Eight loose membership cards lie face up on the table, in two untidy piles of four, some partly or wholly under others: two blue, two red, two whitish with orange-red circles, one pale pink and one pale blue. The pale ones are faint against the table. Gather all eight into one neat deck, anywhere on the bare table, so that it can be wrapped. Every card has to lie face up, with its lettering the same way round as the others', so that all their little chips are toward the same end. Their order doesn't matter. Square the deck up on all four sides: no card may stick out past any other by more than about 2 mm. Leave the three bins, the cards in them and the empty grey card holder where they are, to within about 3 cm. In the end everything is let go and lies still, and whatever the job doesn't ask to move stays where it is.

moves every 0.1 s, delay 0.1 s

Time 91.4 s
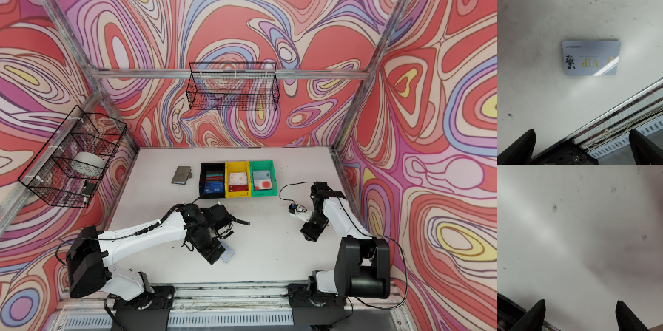C551 R567714335499600500565500576069 L469705315501600498578498438090

done
